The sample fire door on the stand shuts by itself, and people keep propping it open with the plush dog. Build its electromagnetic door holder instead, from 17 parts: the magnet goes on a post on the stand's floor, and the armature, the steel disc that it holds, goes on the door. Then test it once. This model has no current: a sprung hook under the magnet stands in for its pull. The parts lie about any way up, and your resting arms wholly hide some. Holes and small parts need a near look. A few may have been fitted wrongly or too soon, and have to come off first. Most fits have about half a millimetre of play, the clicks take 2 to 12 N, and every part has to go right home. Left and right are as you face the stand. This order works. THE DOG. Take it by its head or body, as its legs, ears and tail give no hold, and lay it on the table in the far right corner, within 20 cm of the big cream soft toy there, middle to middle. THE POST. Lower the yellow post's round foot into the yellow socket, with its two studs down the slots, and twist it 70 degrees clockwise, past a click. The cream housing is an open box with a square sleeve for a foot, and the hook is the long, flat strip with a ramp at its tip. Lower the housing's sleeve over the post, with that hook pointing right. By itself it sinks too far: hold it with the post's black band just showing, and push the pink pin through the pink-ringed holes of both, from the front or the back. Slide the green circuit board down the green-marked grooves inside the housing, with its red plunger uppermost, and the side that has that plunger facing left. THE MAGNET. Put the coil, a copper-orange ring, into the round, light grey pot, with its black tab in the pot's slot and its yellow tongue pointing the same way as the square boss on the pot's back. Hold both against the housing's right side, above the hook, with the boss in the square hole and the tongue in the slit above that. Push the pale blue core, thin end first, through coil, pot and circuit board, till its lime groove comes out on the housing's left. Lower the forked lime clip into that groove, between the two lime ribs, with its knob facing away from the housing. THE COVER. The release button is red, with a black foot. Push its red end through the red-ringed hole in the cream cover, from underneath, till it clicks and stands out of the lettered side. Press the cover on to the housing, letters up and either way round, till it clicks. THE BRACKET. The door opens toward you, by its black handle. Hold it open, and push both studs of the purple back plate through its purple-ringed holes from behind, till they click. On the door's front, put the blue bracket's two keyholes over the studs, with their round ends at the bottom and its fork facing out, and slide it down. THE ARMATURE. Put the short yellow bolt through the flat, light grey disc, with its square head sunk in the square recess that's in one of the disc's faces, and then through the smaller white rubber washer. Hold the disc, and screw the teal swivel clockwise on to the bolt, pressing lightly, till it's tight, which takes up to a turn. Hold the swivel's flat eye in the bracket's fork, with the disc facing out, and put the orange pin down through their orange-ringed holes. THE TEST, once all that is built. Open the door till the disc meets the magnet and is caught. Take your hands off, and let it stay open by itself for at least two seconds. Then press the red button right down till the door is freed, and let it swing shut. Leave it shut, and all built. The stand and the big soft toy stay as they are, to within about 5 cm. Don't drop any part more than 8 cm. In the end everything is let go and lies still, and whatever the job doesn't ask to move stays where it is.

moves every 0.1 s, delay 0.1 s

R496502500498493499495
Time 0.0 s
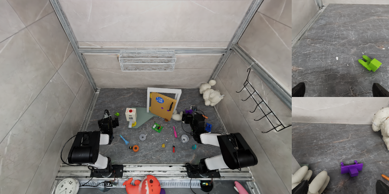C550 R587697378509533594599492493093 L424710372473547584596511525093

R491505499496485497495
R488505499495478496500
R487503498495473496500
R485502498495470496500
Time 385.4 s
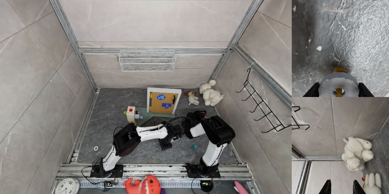C550 R611687371586501551499600500032 L531718322501600500529500404052

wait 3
L500501500500500499490
L500502501
L500503500
L501504501500501499490
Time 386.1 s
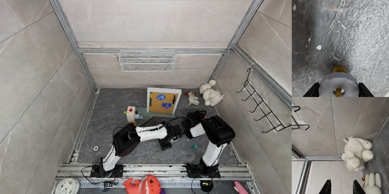C550 R611687371586501551499600500032 L531718322502600500529500404052

L501504501
L501504501
L500504501
L500505501
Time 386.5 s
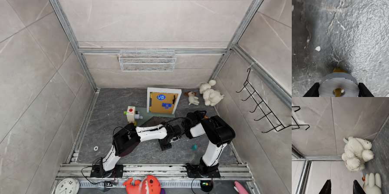C550 R611687371586501551499600500032 L531719322502600500529500404052

L500507501
L500510501
L500513501
L501515501
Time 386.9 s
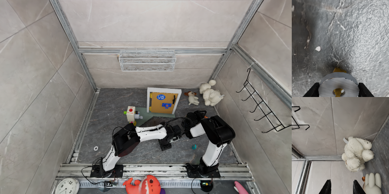C550 R611687371586501551499600500032 L531719322503600501529500404052

L500500500
L500500500500500500490
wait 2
L500503502500500501490
L501505504499500503490
L502505502
L503505500
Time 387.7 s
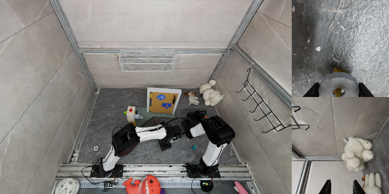C550 R611687371586501551499600500032 L532718322504600501529500404052

L500508498
L498510497499501503490
L496510499499500503490
L495510500499500503490
L494510501499500504490
L494510501499500503490
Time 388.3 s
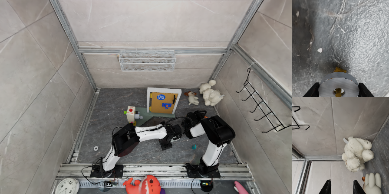C550 R611687371586501551499600500032 L532717323505600501529500404052

L496509502499500503490
L497509502499500503490
L498508502
L500508501
L500508500
L500508499
L500508499
L499508500
L499508501
L499508500
L499508500
L499507500
L499505500
hold
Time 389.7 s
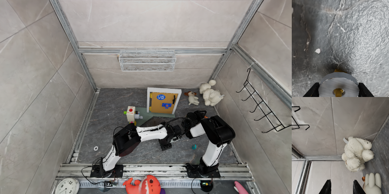C550 R611687371586501551499600500032 L532720322503600500528500404052

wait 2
L500501500
L500503500
L500505500
L500507500
L500509500
L500510500
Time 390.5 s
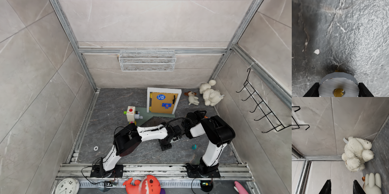C550 R611687371586501551499600500032 L532720322502600500528500404052

L500512500
L499513500
L499514499
L498514499
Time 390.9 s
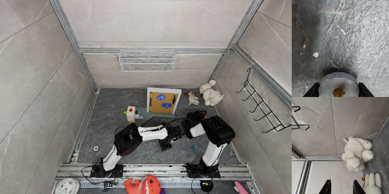C550 R611687371586501551499600500032 L532722322502600500528500404052

L498511499
L498509500
L499507500
L499506499
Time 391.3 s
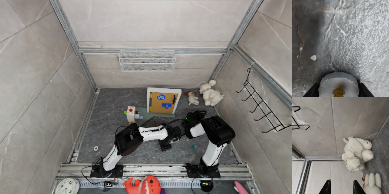C550 R611687371586501551499600500032 L532724322502600500528500404052

L498506499
L498506499
L498505499
L499503499
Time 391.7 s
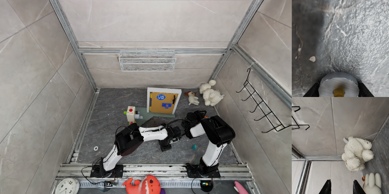C550 R611687371586501551499600500032 L532724322502600500529500404052

L499502499
L499502500
L500500500
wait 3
L500500500500500500514
L500500500500500500514
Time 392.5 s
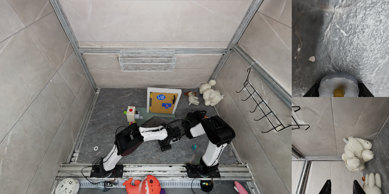C550 R611687371586501551499600500032 L532725322502600500529500404052

L500500500500500500513
hold
hold
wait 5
R500500502494499497513 L499487499
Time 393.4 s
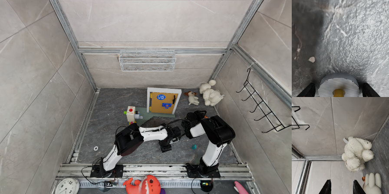C550 R611687371586501551499600500032 L532725322502600500529500404064

R500499504487497493513 L497475499500500501500
R500500507481496490508 L497465498
R501500508477495488500 L498456498
R501499509476494488500 L495453502
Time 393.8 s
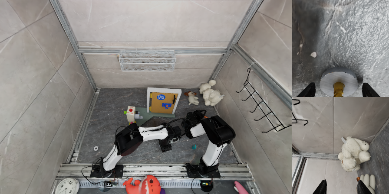C550 R612688372585502552505599488044 L531722322500600499528499404064

R501498509476494488500 L490450506501500497500
R501499509476494488500 L477457506502500496486
R501500509476494488500 L464465506502500495486
R501500508478494489500 L453474504501500497491
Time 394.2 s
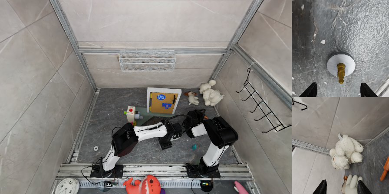C550 R612689374583505556517593466044 L528712323501600500529499404055

R501499507480494491500 L453480503
R500498507483495492500 L457483503502500497500
R500497506484495492500 L458485502502500497500
R500498506485495492500 L458485502502500497500
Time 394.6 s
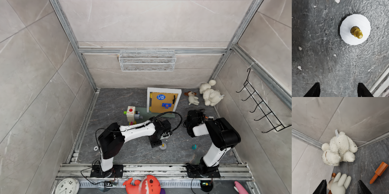C550 R613691375581510558527582449044 L512709323500600499531499405051

R501498505485495493500 L458485502502500497500
R501496504490496495500 L471488502502501497500
R500495504491496495500 L470489500502501498500
R500495504490496495500 L466491498501501499500
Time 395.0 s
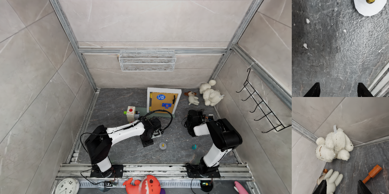C550 R613692376579513560535571439044 L500706324501600500533499406051

R501495504489496494500 L456491497500500500500
R501493504492497495500 L464490498
R501494504491496495500 L464490496500501500500
R501495504490496495500 L461492494
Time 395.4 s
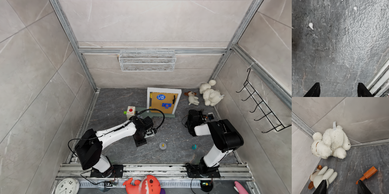C550 R614693376577517561540561432044 L489704324501600500535499406051

R501494504489495494500 L453493493498502502500
R501493503492496496500 L464493493
R500494503492496495500 L464493493499503501500
R500495503490496495500 L461495493
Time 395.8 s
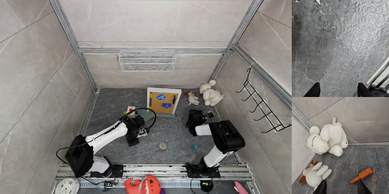C550 R614695376576520562546550427044 L477703323501600499537499407051

R501495503489495494500 L453495493499501500500
R502495503488495494500 L452494493
R502495503488494494500 L453495492499503500500
R501495503488494494500 L456497491499504500500
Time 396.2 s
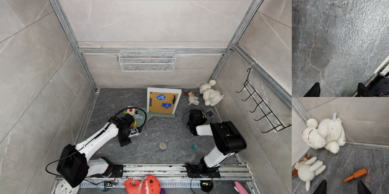C550 R615696376574525562552537423044 L463702323501600499540499408051

R500495502488494494500 L456498491499505500500
R500495502488494494500 L456498491500505500500
R500495502488494494500 L458499491500505500500
R501495502488494494500 L459499493501505500500
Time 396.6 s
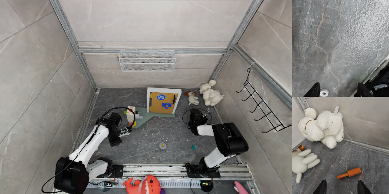C550 R615698376572530562559521422044 L449701323501600500544499410051

R501495501488493494500 L459500496501504501500
R501495501488493495500 L457501498502504501500
R500494502493495496500 L471501498502505501500
R500494502493495497500 L471503498502505502500
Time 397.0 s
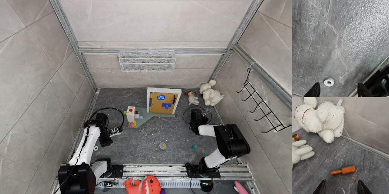C550 R616699375570535562565505424044 L434702323501600501548500412051

R499494502493495496500 L468505498501503502500
R500494501491494496500 L459507497501499503500
R500492502494495497500 L467506498
R501492501493495497500 L467508497501500503500
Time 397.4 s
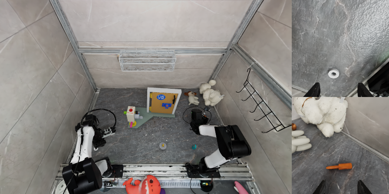C550 R616701374568540561569494428044 L424703322500600501551501414051

R500492501493494496500 L466510496501498503500
R500493501492494496500 L464512494501496503500
R500492502494495497500 L472510496501498503500
R500493501495495497500 L482512497501499502500
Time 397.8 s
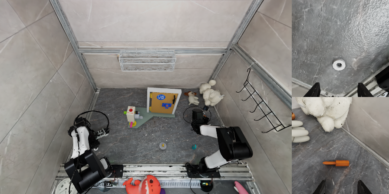C550 R616703373566544560572483433044 L413706320499600501557501418051

R501492501495496498500 L488514496501498501500
R501492501496496498500 L492516495500497500500
R501491501497497498500 L493514496
R501490503499497499500 L495509498501499501500
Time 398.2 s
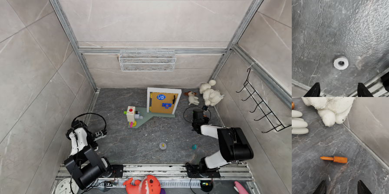C550 R616704372565548559575475438044 L410711319499600500560501420051

R501490503499497499500 L497507499
R501490503499497499500 L500507499501500500500
R500490502498497499500 L501508499
R500490502498497499500 L502509498500499499500
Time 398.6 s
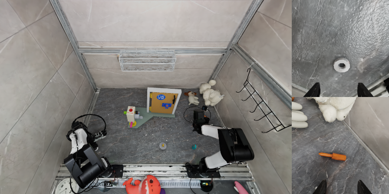C550 R616705371564551558576470443044 L409713318499600500560501420051

R501490502498497499500 L502509499
R501489503 L502506499
R501488504 L501503500
R500487506504500500500
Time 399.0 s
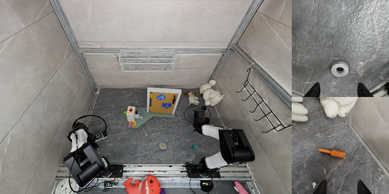C550 R617706370562554557578465447044 L409716318499600499560500420051

R500486507505500500500
R500486507506501501500 L502500499
R500488505505501501500 L502500499
R500492503504501500500 L502500499
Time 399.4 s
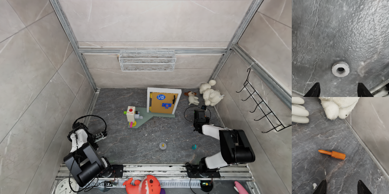C550 R617704371562553558578466447044 L409716318499600500560500420051

R500497501
hold
hold
R500503496494497498500
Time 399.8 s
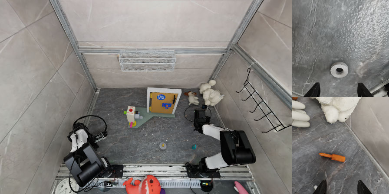C550 R617703371562552559578467447044 L410716318499600500561500421051

R500507493487492496500
R500510488480488495500
R499512485476485494500
R497514483474483494500
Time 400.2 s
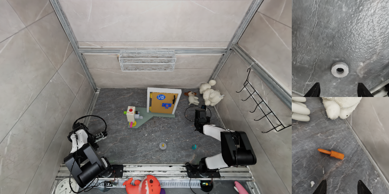C550 R617704369561555557579460454044 L410716318499600500561501421051

R495515482473482495500
R495516480473481495500
R494516478473481496500
R493516476473480497500
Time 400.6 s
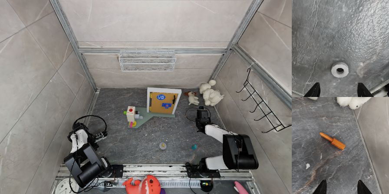C550 R617706365556565552582448476044 L410716318499600500561501421051

R492516475473479497500
R492515474473478498500
R491515472473478499500
R490514471473477500500
